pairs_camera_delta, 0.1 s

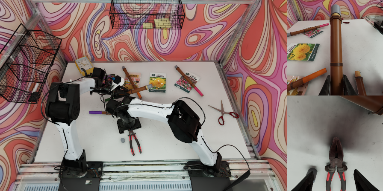R -73 181 857, -1 57 82, 95 -25 18, 65. L -89 -14 896, 95 17 24, -1 83 -56, 19. Camera 854, 1 -57 -82

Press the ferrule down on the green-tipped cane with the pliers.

R: position x=+1 y=+2 z=+6 rotation rx=+0.0 ry=+0.4 rz=+0.4 grip=+1 | L: position x=-2 y=-1 z=+1 rotation rx=-0.3 ry=-0.2 rz=-0.2 grip=-19
